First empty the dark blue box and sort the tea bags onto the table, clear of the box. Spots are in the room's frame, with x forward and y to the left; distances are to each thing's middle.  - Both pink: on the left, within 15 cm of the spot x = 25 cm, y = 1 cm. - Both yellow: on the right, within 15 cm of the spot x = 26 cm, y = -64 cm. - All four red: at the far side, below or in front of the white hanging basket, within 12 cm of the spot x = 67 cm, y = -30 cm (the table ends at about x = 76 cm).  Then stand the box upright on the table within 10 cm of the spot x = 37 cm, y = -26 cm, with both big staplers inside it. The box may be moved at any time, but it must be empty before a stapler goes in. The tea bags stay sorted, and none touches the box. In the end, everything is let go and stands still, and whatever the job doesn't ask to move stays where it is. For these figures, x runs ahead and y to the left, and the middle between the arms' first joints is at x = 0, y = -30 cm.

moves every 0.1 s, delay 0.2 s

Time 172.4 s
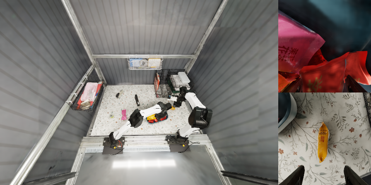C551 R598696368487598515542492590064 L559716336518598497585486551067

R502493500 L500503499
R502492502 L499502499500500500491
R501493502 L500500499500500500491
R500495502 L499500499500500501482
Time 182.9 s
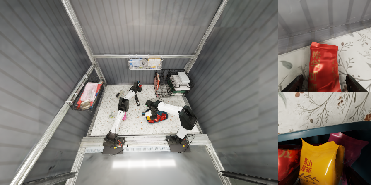C551 R533714339495600500490500600065 L499719454528557577594500466069

R504505496498499499482
R504505496498499499482
R503505496499500499491
R503503497499500500491
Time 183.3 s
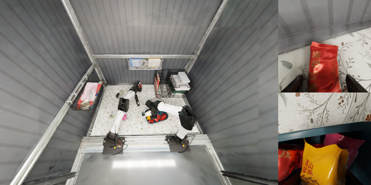C551 R534714339495600500489500599054 L499719454528557577594500466069

R502502497499500500491
R502501497
R502501497
R502501497
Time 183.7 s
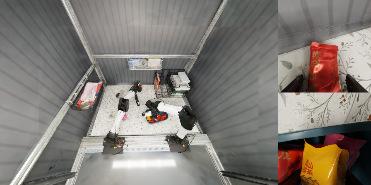C551 R534715339495600500489500599054 L499719454528557577594500466069

R503501496498500499490 L499493496
R504501494 L498485492499500501500
R507492493497500498490 L495471486497501502500
R509484491496501497490 L494452482496501503500
R511468491495501496490 L497432470495505506500
R511453492496501496490 L501425458493508509500
R513436499499503499490 L509440439490514514500
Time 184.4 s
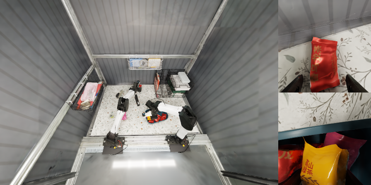C551 R536714336498600496489504599054 L497712450527561574594500466069

R516425505503506502490 L520460423488519517500
R537435508505513503490 L530490409483524520500
R556451508505519503490 L533507404480527521500
R573473505504526502490 L530513404480528522500
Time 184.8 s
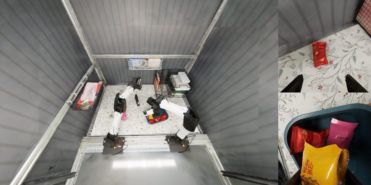C551 R539699337498600494493506600054 L500692436528567568590507456069

R578488503503529501490 L525513403479530523500
R578496502503532500490 L523508403480531522500
R575497505504534500490 L523503403481533522500
R572498508506535500490 L522501403482534521500
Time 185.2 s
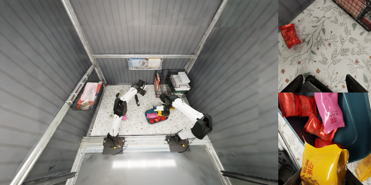C551 R567693338496600496528505596054 L513693405528585544569514429069

R570498510507536500490 L521498405483535520500
R563507513508532499490 L521494407485535518500
R557515517510528499490 L521492409486535516500
R542526518510520498490 L519494416488532514500
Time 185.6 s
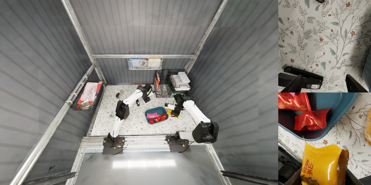C551 R591695337495600498566505575054 L524694379522595522538513408069

R532533519510514497490 L517496423489529512500
R520535519509507497490 L513499438491523509500
R515534519508504497490 L511501450493518507500
R511528520508502497490 L503503468494511506500
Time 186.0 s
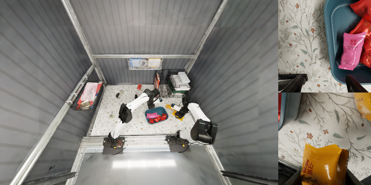C551 R601708336494600499579505561054 L533691357517598511508510401069

R509524520508501497490 L498504480494506504500
R507519517507501497490 L495506489495503504500
R506515513506501498490 L494508490495503504500
R506507513506501498490 L495508491495503504500
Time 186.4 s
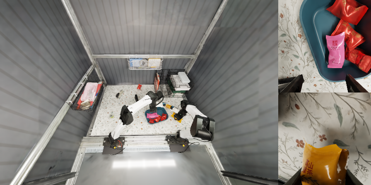C551 R602718336494600498580506560054 L536689350516598509500509400069

R506500514506501497490 L495508492495502503500
R506496515506500497490 L496507493495502503500
R506495514505500497490 L498507494496501502500
R506495513505500498490 L499506495497501501500
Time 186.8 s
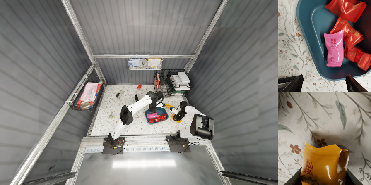C551 R602721336494600499580505559054 L535690349515599507499507400069

R506495512504500498490 L500503497
R505495511504500498490 L499501499
R505495510503500498490
R504496508503501498490
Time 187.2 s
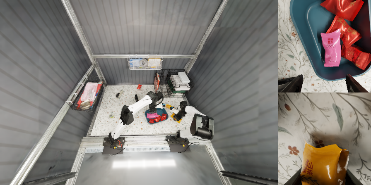C551 R602721337495600501580504560054 L535691348514599504498505400069

R503497505
R502499501 L501498501
L501497501
L501497501
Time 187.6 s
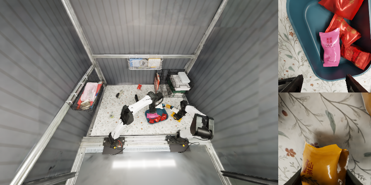C551 R603720339495600503580502560054 L534692348513599503497504400069

L501497501
L501497501
L500497501
L500498500
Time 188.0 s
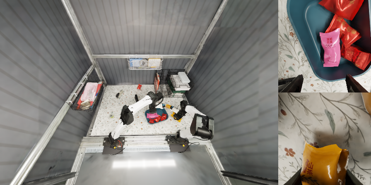C551 R603720339496600503580501560054 L534692348513599503497504400069

R500500500500500500522 L501505496499496501500
R500500500500500500522 L502513491498493502500
R500500500500500500515 L503525489497490503500
L505532488497489504500
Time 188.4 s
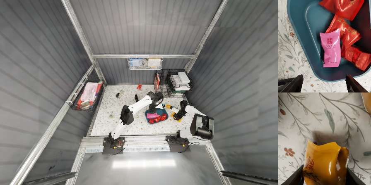C551 R604720339496600503580501559074 L534694348512599503499503400069

L508534492499492502500
L510535498501496500500
L507537501
L506536503
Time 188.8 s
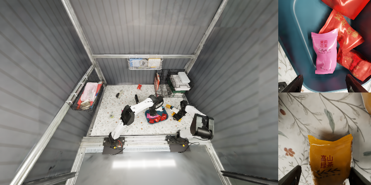C551 R604720339496600503580501559074 L535704344508600499506499400069

L506532503502498500500
L506529503
L505525502501499500500
L501527500
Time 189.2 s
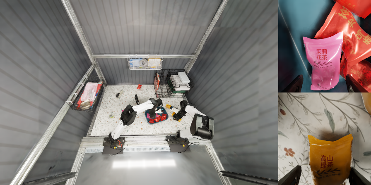C551 R604720339496600503580501559074 L535713344509600500506500400069

L500522499499499503500
L499519498499499504500
L499515498499499503491
L499512498499499503491
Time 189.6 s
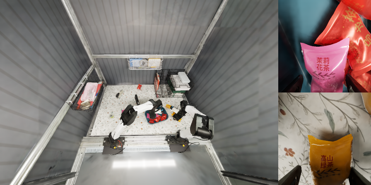C551 R604720339496600503580501559074 L535717344509600500506500400069

L499511498499499503482
L498511498499499503482
L498511498499499503482
L498511498499499503482
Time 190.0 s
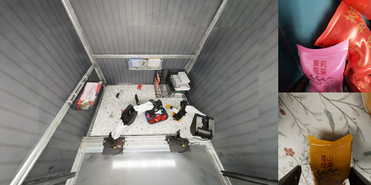C551 R604720339496600503580501559074 L536718344509600500506500400047

L498511498499499503482
L498510498499499503491
L498509498499500503491
L498509498499500503491
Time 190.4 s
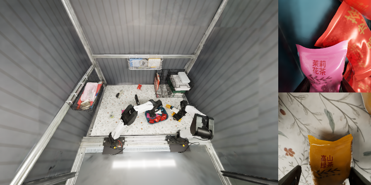C551 R604720339496600503580501559074 L536718344509600500507500400043

L497508498
R499500498499500500500 L496505497
R499500496498500501500 L495503497
R498490493497500501500 L493494495498500503490
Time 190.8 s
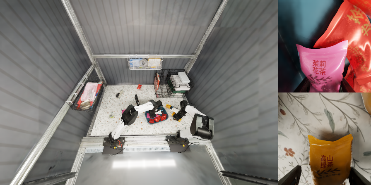C551 R604720339496600503580501559074 L536719344508600500507500400043

R497480489495501502500 L491486494497500504490
R497463489495507501500 L490470492497500505490
R498452487495513501500 L489455492497501505490
R491446488494526500500 L492433495500500501490
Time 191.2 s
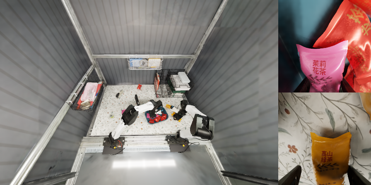C551 R604715339496600502581502558074 L535719343505600499507498400043

R484446486493538500500 L496418500503500496490
R471458486493542500500 L479418507504496494490
R461469487494541500500 L460423512504492494490
R456483487495540500500 L436441516503487496490
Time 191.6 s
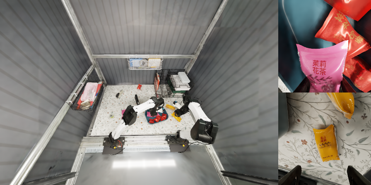C551 R600697341498600505594500534074 L536703343506600499507499400043

R457490489496540499500 L422453524503483496490
R458495492498540499500 L416466525503480497490
R459496494499541498500 L421475525504479496490
R459498496500542498500 L425479524506479495490
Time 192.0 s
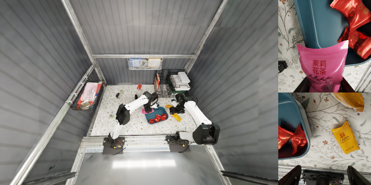C551 R586693338498600502600502508074 L517695348503600498521497402043

R459499497500542498500 L425480524507478495490
R458501498500541498500 L425478525508476495490
R456502499501540497500 L424479525509475495490
R455502499501536497500 L424481524509474496490
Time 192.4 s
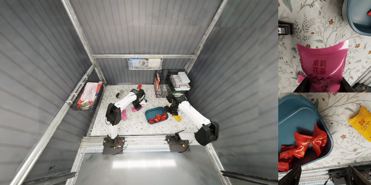C551 R571692337499600502597502475074 L490695355502600495545495411043

R456502500502532497500 L423482522509474497490
R462502501502524498500 L427482524510475497490
R467502502503516498500 L429483524510476498490
R482502502502510498500 L437492524511479498490
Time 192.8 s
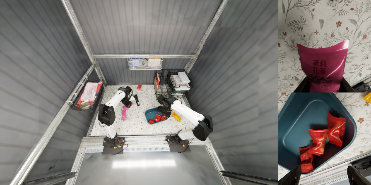C551 R553692335501600501585500447074 L461696363503600497573496431043

R492502503502506497500 L444501523511482499490
R500502503502504497500 L459515519510487499490
R502502503501503497500 L471525517510491500490
R502503503501501497500 L483530514508495500490
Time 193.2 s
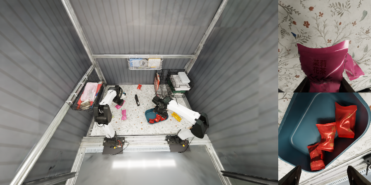C551 R548692335501600502580501441074 L441700369503600502587498450043

R502503503501501497500 L489529513508498500490
R502502502 L493521514508499500490
L495517512508500500490
L495510510507500500490
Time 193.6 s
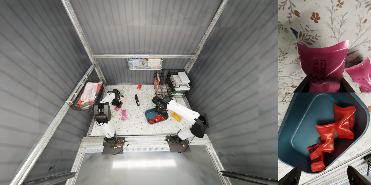C551 R548692335502600503580500439074 L438713369503600500589497454043

L496507507506500500490
L496499507506500500490
L496494507506500500490
L496493507506500500490
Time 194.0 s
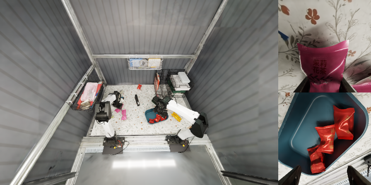C551 R549692336503600503579499439074 L438720369503600500589497454043

L496493506506500500490
L496493506506500500490
L496493506505500500490
L496492506505500500490
L497493505504500500490
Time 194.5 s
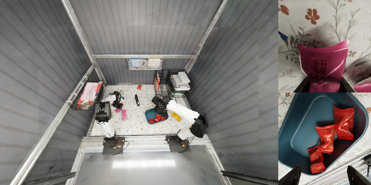C551 R549692336503600503579499439074 L438720369503600501589498454043

L498493504503500500490
L500493502
L501493501
L501493500
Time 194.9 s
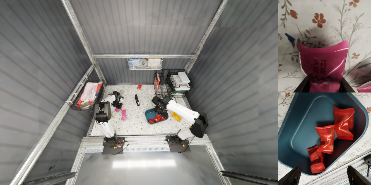C551 R549692336503600503579499439074 L437720370503600504589499455043

L501494500
L501496500
L501498499
hold
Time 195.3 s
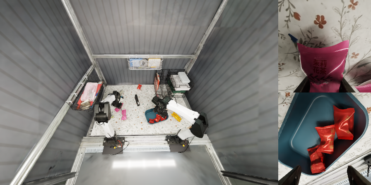C551 R549692336503600503579499439074 L437719371503600506589500455043

hold
hold
L500499502
L500499502
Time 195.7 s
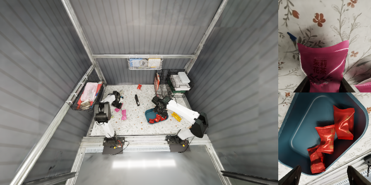C551 R549692336503600503579499439074 L437719370503600505589499455043

hold
hold
hold
R500505501497498501491 L500501500500500500522
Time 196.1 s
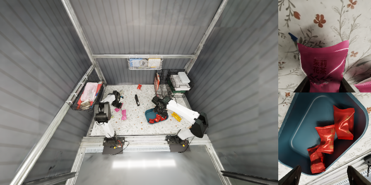C551 R549692336503600503579499439074 L437719370503600505589499455043

R500509502494497502491 L500501500500500500522
R501514503489497502492 L500501499500500500515
R502516504487497503500 L500502498499500500500
R501517506487497504500 L500493495498500500500
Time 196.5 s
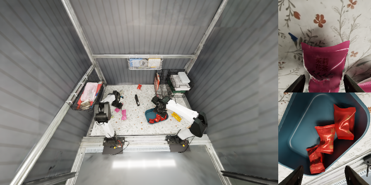C551 R549694336504600500580497440066 L437719370503600505589499455063

R500517505487496504500 L500485492497500500500
R499522504491496504500 L500471490497500499500
R498528504494497504500 L500461490497500499500
R498534499498498504500 L500453491
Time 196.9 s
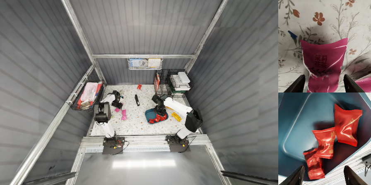C551 R550700338503599488581490442063 L437717369503600504589499455063

R500539496498498503500 L500450491
R500538494 L500458494498500500500
R499535496 L500465496500500500500
R499531496500499502500 L500481494
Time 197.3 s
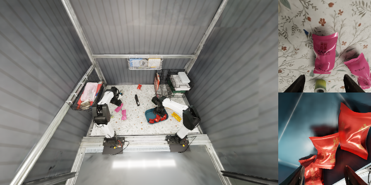C551 R550711337502599484582489444063 L436699371503600507589500455063

R500528495 L500492494
R502524494499499501500 L500499494
R503521492 L500500496
R503516493 L500500498
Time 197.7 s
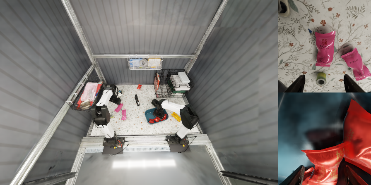C551 R550718337502599484582489444063 L436694371503600507589500455063

R503511493498499500500
R502507494498499500491
R502506494497499500491
R502506494497499500482
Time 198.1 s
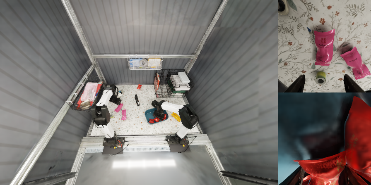C551 R551721336502599484582490444059 L436695370503600506589500455063

R502505494497499500482
R502504494498499500482
R502504494498499500482
R502504494498499500491
